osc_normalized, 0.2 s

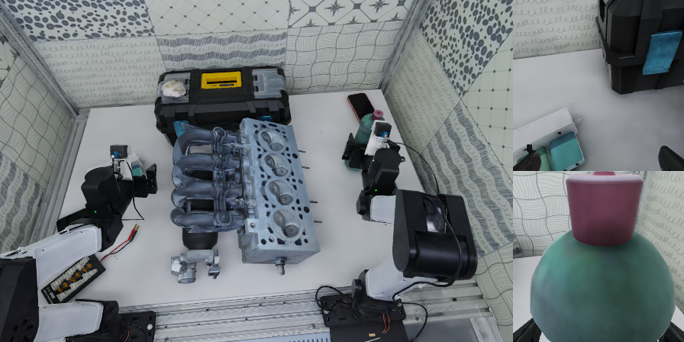R 413 -394 144, 96 -21 -17, -22 -98 0, 87. L 389 255 124, 92 -9 -39, -12 -99 -5, 88. Camera -90 -45 826, 53 -3 -85, -8 -100 -1

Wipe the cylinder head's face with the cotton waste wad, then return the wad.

[-0.240, 0.014, 0.053, 0.000, -0.002, -0.029, -1.00, 0.041, -0.005, 0.282, -0.008, 0.005, 0.091, -1.00]
